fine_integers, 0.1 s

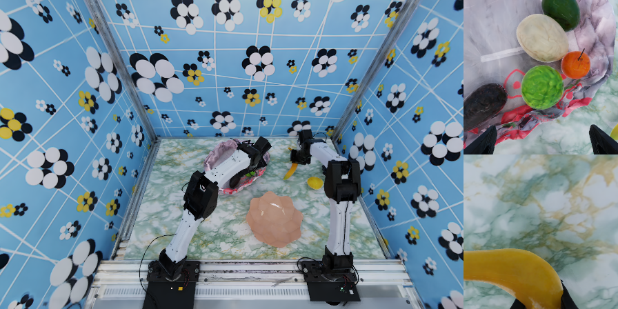R 529 -282 38, 36 2 -93, -15 -98 -8, 24. L 430 -16 115, 42 -5 -90, 35 -91 21, 92. Camera -123 72 888, 64 0 -77, 0 -100 -1
52876,-28205,3812,-30252,2581,-5558,2360,43042,-1558,11509,28776,5991,6265,9229

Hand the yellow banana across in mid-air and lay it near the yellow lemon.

52150,-28344,2077,-30295,3011,-5018,0,43059,-1605,11606,28699,5979,6276,9242
